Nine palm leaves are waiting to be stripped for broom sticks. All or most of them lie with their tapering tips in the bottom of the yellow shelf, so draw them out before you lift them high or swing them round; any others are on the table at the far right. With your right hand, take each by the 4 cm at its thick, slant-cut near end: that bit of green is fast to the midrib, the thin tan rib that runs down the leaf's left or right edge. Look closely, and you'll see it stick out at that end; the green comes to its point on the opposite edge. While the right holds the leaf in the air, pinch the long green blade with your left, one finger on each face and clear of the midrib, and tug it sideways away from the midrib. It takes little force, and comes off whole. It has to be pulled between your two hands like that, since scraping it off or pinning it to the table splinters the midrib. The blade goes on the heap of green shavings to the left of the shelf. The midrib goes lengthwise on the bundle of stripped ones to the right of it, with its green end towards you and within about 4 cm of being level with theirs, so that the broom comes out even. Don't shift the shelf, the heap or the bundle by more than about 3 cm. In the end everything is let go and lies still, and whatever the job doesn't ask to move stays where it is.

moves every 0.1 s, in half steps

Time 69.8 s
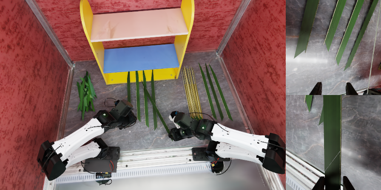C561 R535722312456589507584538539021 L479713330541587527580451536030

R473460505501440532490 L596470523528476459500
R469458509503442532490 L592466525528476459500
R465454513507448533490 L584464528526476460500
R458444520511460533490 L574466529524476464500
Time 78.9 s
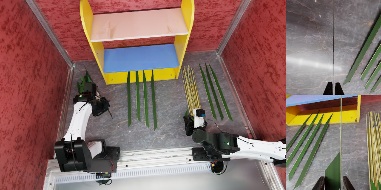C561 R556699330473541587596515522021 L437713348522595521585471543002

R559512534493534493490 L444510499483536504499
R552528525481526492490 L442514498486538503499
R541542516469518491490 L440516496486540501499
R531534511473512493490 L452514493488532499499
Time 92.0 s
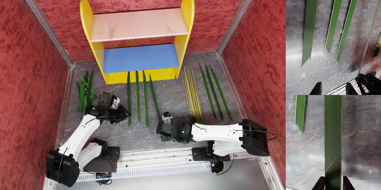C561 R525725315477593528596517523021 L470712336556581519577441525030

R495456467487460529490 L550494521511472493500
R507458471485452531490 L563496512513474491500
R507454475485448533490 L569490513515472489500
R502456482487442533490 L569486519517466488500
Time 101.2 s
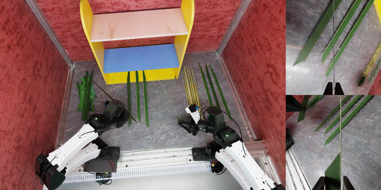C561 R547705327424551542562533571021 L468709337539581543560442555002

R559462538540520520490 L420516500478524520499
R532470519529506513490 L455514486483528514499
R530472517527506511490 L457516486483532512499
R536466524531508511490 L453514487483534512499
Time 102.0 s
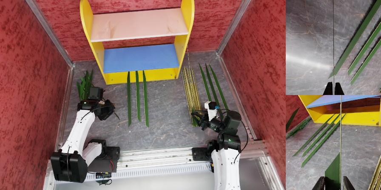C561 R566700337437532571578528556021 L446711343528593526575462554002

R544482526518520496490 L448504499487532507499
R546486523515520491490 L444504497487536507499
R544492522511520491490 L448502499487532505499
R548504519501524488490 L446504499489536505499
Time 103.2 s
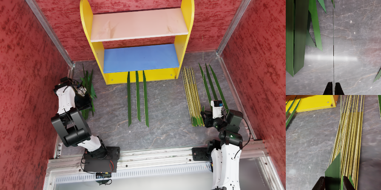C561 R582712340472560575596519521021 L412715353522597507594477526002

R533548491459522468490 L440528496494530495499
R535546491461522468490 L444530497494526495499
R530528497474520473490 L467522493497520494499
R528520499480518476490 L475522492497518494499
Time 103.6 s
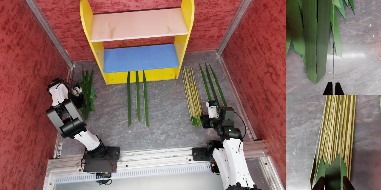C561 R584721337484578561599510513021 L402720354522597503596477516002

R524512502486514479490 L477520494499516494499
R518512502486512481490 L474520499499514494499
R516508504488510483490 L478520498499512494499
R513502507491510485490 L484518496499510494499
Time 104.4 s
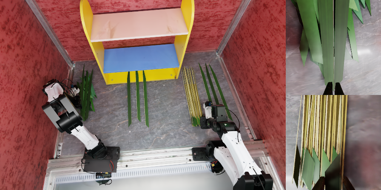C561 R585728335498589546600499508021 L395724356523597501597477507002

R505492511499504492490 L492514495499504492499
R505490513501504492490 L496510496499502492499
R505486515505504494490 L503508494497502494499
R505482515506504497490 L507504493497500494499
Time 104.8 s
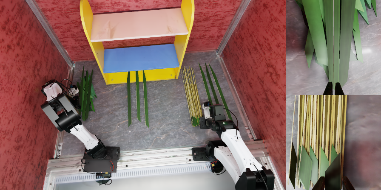C561 R586729334500590543600496507021 L393725356523597501597477506002

R504480517508502499490 L509504493497500494499
R502482516508502499490 L511504491497500492499
R502482516508502499490 L511506491497500492499
R501484514506500499490 L511504491497498492499
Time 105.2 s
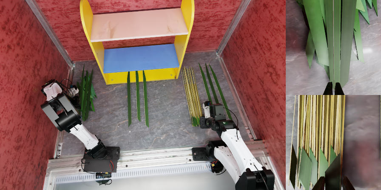C561 R586728335501590544600496507021 L392725356523597501597477505002

R501488510 L511502493499498492499
R501494506 L511500493499498494499
L511500495499498494499
L509500495
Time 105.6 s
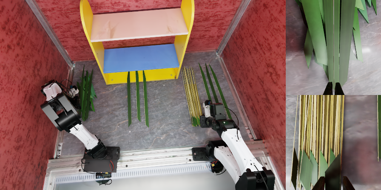C561 R586727336501589545600495506021 L393725356524597501597476506002

L506502497
L504502496
L502502498
L502502498
L502502498
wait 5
R500512498490500499490 L500510500496500500499
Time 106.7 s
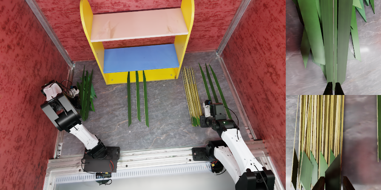C561 R586727336501589546600495506021 L394725355526597500596474506002

R504524498478498498490 L500516498492500499499
R502526498476498498490 L500520498490500499499
R502516502480498500490 L498516500492502501499
R497500506492498501518 L496508502494502503529
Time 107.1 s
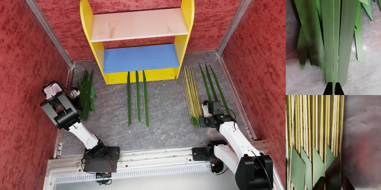C561 R587732335503595532600494507021 L394729355529596497596472508006

R497492510500500502518 L494500501497502506529
R497494506502500502515 L494498503497502506520
R498496502 L494496503497502506500
R498496502 L494496503499502506500
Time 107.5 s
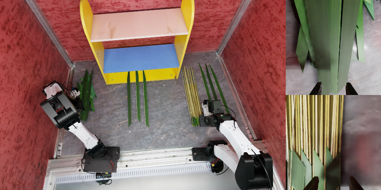C561 R587732336503595533600494507037 L394729354528596496596472508030

R498496502 L494496503
R498484502 L494466503
R498472502 L494436503
R498462498 L496410504
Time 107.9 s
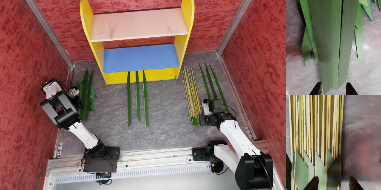C561 R587730337502594534600495507037 L393727355527596495596474508030

R499472492 L502422498
R477476488494500499500 L509446491
R455478484492500499500 L511470487
R433476487492500499500 L509482489
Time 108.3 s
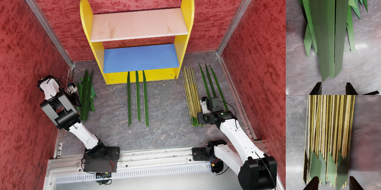C561 R582724338500594535599496511037 L393719356527596495596474508030

R431478489492508497500 L505484494
R435484488492514497500 L502484496
R435490490494518497500 L502486498
R436496492496520496500 L500490498
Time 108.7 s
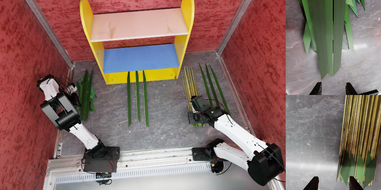C561 R566720337498594533599497516037 L393717355526596495596474508030

R432498493498520496500
R456500498500520496500
R454498500502520496500
R447500503502518496500
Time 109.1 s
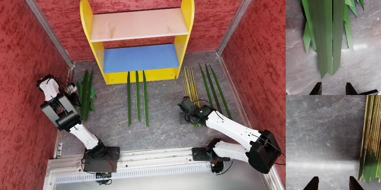C561 R555721336500595531599496513037 L393717355526596496596474508030

R428500501502514496500
R447502503502514496500
R447498505504514498500
R441498504504514498500
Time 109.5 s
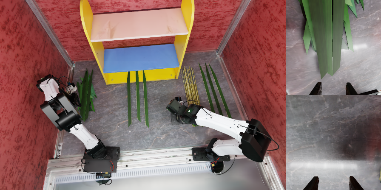C561 R544721335501595530599496511037 L393717355526596496596474508030

R426498501504512496500
R446500501504510496500
R450500501504512496500
R446500501505512494500
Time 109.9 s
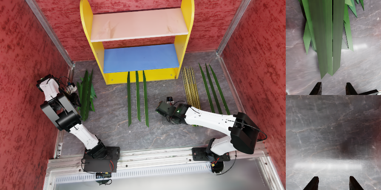C561 R532720335500595531599497510037 L393717355526596496596474508030

R428502501503510494500
R450504499503508492500
R456510498503510492500
R454514498503508490500
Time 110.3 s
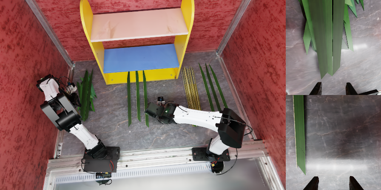C561 R519720335499595531600498509037 L393717355526596496596474508030

R440516496503508490500
R456516498503506490500
R468518497503508490500
R480522498503508490500
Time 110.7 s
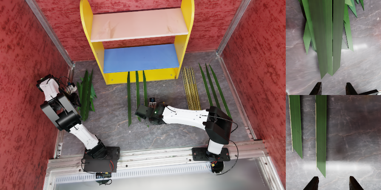C561 R508722335498595531600499509037 L393717355526596496596474508030

R480524498503506488500
R484524498503506488500
R490520499503506490500
R496516500503506490500
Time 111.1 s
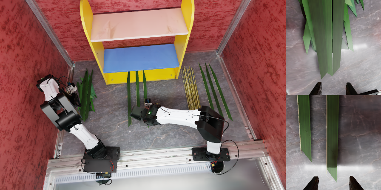C561 R503724335499595531600498508037 L393717355526596496596474507030

R500516500503504490500
R498516500503504490500
R498518498503504488500
R498518498503504488500
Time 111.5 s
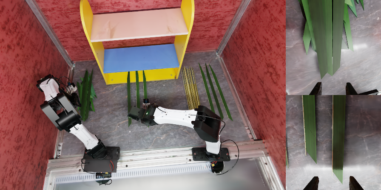C561 R500725335499595530600499508037 L393717355526596496596474507030

R504516496503504488500
R512514497503504488500
R518512500503504488500
R518510500505504488500
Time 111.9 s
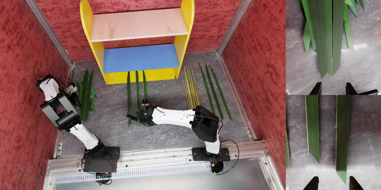C561 R499726335499595530600498507037 L393717355526596496596474507030

R518510500505504488500
R514510499503502490500
R510506499503502494500
R506502501
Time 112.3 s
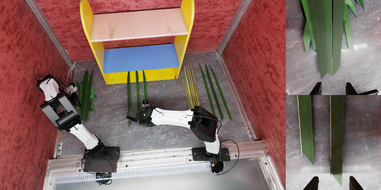C561 R501727334504595532600494506037 L393717355526596496596474507030

hold
hold
hold
R500526498 L530498497498490504500
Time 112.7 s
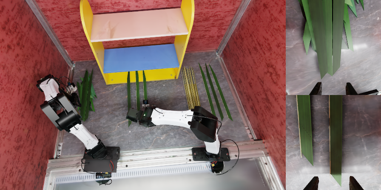C561 R501727335504594533600494506037 L394717355526596495596474508030

R500548498 L553498495497484506500
R502552498 L555494495497484508500
R500544500 L544482500501480512500
R496526502 L532484503503478512500
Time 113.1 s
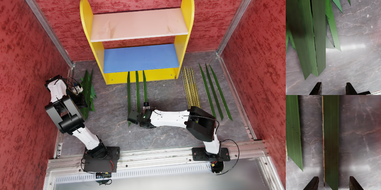C561 R502733334507595532599491506037 L403717354525597494596475511030

R494516501 L530490499501478510500
R496514500 L524490498499480510500
R498514498 L520492500499484510500
R500514498 L514492501501486510500
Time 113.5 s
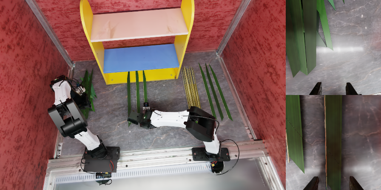C561 R502734334505594532600493506037 L408717353523597495596478519030

R500514498 L510492499501486508500
R500514498 L508492499501488508500
R500514498 L508492499501488508500
R502514498 L510492499499490508500
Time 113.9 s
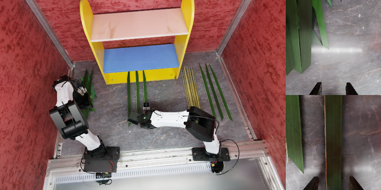C561 R502735334504594533600493506037 L411716352522597495595479523030

R502514498 L504492500501492508500
R502512498 L498492502501494508500
R500510500 L494492499501494506500
R500510500 L494492501501496506500
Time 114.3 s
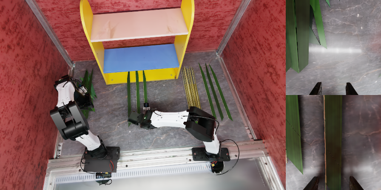C561 R502735334504594533600493506037 L412716352522598495595480524030

R500510500 L494492501501496506500
R500506500 L494494501501496506500
R502506498 L494494501501496506500
R504506498 L496496502
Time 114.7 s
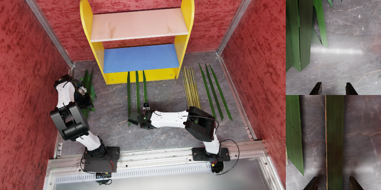C561 R501735334504594533600494506037 L412716352519598496595482526030

R504506496 L496498502
R504506496
R504506496
R504506496
R504506496
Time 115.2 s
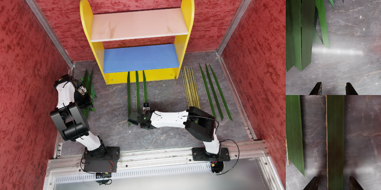C561 R501735334503594533600495506037 L411715352518598496595483526030

R504504496496500498481 L530498497500492502500
R504506496496500498481 L559496494497484506500
R507504495496500498490 L563496490495484506500
R507504495496500498479 L565494488495476508500
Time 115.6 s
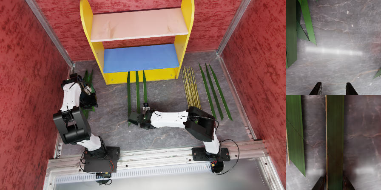C561 R501735335503594534600495506021 L420714352516599497595485528030

R507504495496500498479 L567498488493470509500
R505504494496500498480 L578500483491466511500
R507504495496500498480 L563500488491470507500
R505492490506500497480 L553500489493468507500
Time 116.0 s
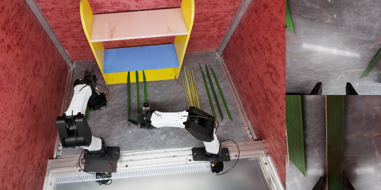C561 R501735334503594534600495506021 L433713350513599496592490537030

R505478486516500498490 L550502487491466509500
R514464475515496487490 L552500485491470509500
R522450464508492477490 L552498485491474505500
R531438449503488464490 L548496485489472505500
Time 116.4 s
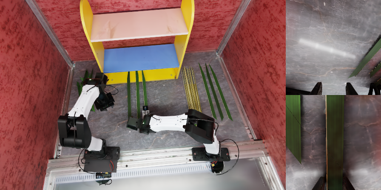C561 R503734329509592538599486509021 L442713348510599494588494547030

R531426447506486458490 L550492483487470505500
R538432441509482453490 L554488483487470507500
R550448437511480447490 L558486484487470507500
R560462442513480445490 L556488485485468509500
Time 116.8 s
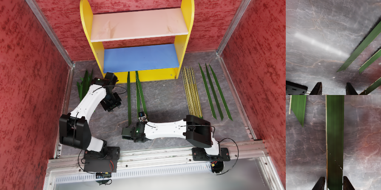C561 R504727320521589540593469518021 L451711346510599493584496555030

R557466447517478447490 L552490483483468510500
R552468461521476452490 L550492483483468510500
R545468470522472456490 L548492481483468510500
R537468488526470458490 L548492481483470512500
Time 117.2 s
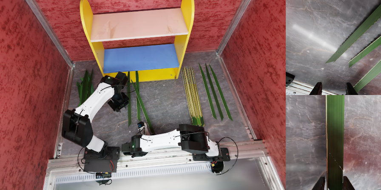C561 R511726309538578550577444529021 L462709344509599489576501565030

R534470499528468461490 L548494481483470512500
R531470515528466461490 L548494483483472512500
R530470527528462461490 L546496480483472512500
R524466539528460459490 L546498482483472512500
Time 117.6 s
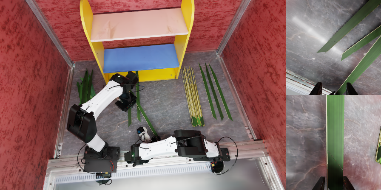C561 R515726309541565564562429533021 L471707343507599486569506572030

R520462544530458459490 L548500481483474512500
R513458552530456459490 L548502481483474512500
R509454553530456459490 L550504481483474512500
R503450557532456459490 L550506481483476510500
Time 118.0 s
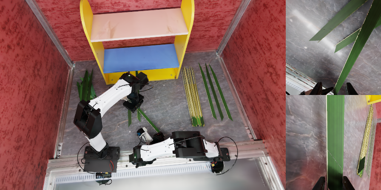C561 R517724314540551576544417533021 L480707342505598483562510578030

R498446560532456459490 L550508481483476510500
R494446558532460461490 L546510480485478511500
R491446553529464467490 L540510482485482511500
R488450545527468472490 L530510483485484511500
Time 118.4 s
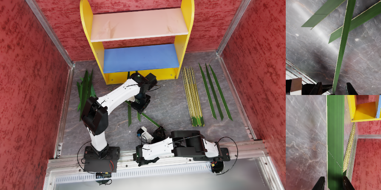C561 R518720321532533589520406527021 L490708341504598481555514583030

R487458531520476480490 L515508485487488509500
R486460525517480486490 L510508485487490509500
R484462523515482489490 L508508485487492509500
R488462523515484487490 L511508487487492509500
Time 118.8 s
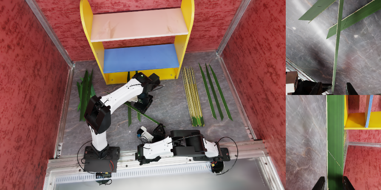C561 R517718324527524593510403522021 L493708340505598480551515585030

R488464523515484489490 L511510487487492509500
R488462521515484489490 L512510485487494509500
R488464521513484489490 L512510485487494509500
R488464517511486493490 L508510485487496509500
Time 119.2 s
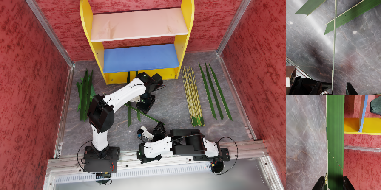C561 R517717326523519595503402519021 L496708340505598479549516586030

R487466513508490497490 L499510486489496509500
R487466509508492503490 L493508485489496509500
R487468507506494505490 L493508487489498509500
R487468505506494505490 L493508487489498509500
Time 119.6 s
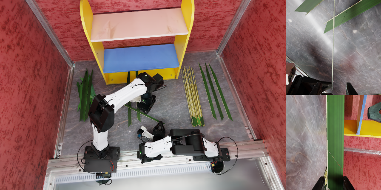C561 R516716327521516596500401517021 L496709340504598478548517586030

R489470505506496505490 L493508487489500507500
R491472505504496504490 L493508487491500507500
R494476503 L495504489494500503500
R496484502 L497500494
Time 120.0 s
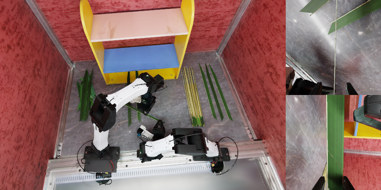C561 R516714327519515597502401515021 L496709339502597475547521586030

R498492500
hold
hold
hold
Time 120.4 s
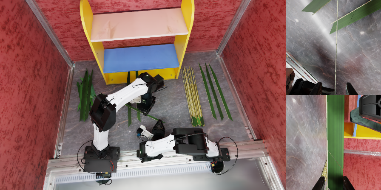C561 R515712327519515597502401515021 L496709338501597474547522585030

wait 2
L500522500
L498542496
L498542496502500502500
L502526500
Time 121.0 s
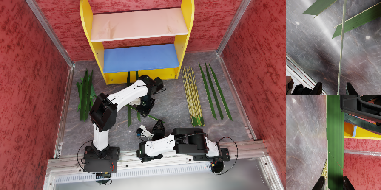C561 R515712327519515597502401515021 L494713337500596472546525585030

L509508507504500496500
L507506507504500496486
L506506505504500498485
L504506504504500498491
